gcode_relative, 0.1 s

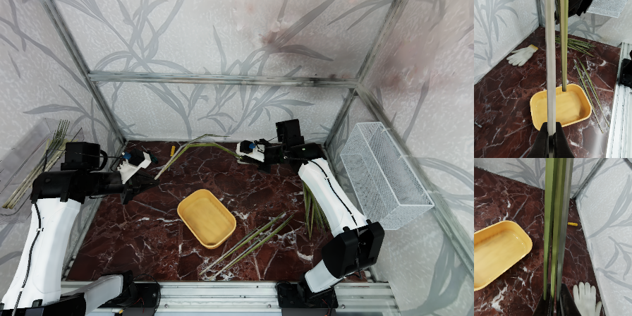R 364 -79 324, 31 79 -53, 91 -9 40, 6. L 245 190 352, 39 -77 -51, -89 -45 0, 6. Camera -109 -39 895, 64 -2 -77, 0 -100 3

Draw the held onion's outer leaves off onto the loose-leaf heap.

T1 G91 G1 X11.2 Y-22.9 Z4.4 A-2.3 B-0.3 C-5.0 S4.2
T2 G91 G1 X0.8 Y16.2 Z3.7 A1.1 B-0.3 C3.8 S4.2
